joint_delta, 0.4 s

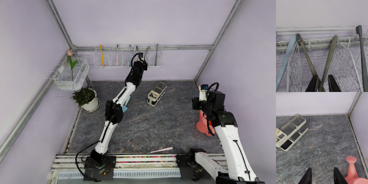R joints -2 55 66 -46 1 -1, 298 -319 290, 81 -4 -58, -5 -100 0, 35. L joints -29 143 144 5 -18 2, 651 12 352, 98 -19 8, -19 -98 -1, 19. Camera -114 54 884, 63 -1 -78, -1 -100 0

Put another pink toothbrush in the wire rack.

R355418503406503502501 L467204122556508505521
